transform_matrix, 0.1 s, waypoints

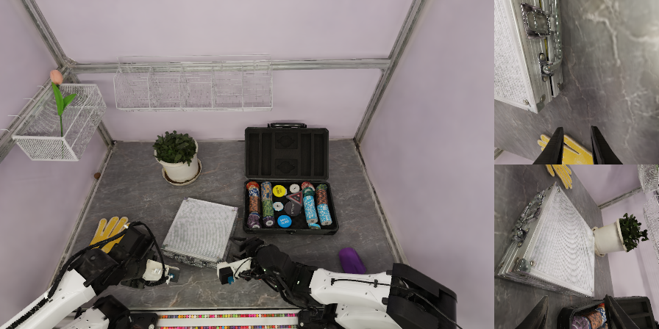R 183 -19 133, 58 73 -36, 57 -5 82, 52. L 149 230 92, 35 -8 -93, -91 22 -36, 27. Camera -122 -61 895, 63 0 -77, -1 -100 -1
right matrix: -0.583 0.568 0.581 0.183 0.683 -0.046 0.729 -0.019 0.440 0.822 -0.361 0.133; gripper: 0.052
left matrix: -0.237 -0.907 0.348 0.149 -0.972 0.222 -0.083 0.230 -0.002 -0.358 -0.934 0.092; gripper: 0.027

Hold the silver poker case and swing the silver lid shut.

right matrix: -0.521 0.584 0.622 0.187 0.733 -0.067 0.676 -0.032 0.437 0.809 -0.394 0.122
left matrix: -0.235 -0.916 0.325 0.146 -0.972 0.219 -0.085 0.228 0.006 -0.336 -0.942 0.093; gripper: 0.028
